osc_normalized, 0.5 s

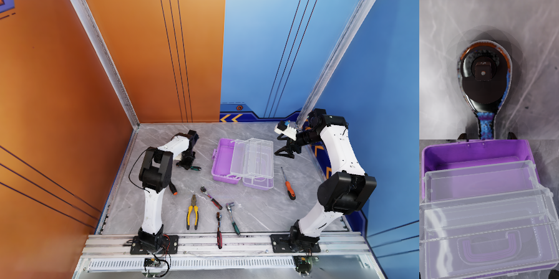R 350 -256 253, 25 63 -74, 93 -38 0, 93. L 392 192 18, 3 9 -100, 97 -26 1, 29. Camera -142 63 873, 65 0 -76, -1 -100 -1

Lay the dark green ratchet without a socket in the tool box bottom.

[0.000, 0.000, 0.000, 0.000, 0.000, 0.000, -0.99, -0.004, 0.002, 0.017, 0.000, 0.006, 0.008, 1.00]
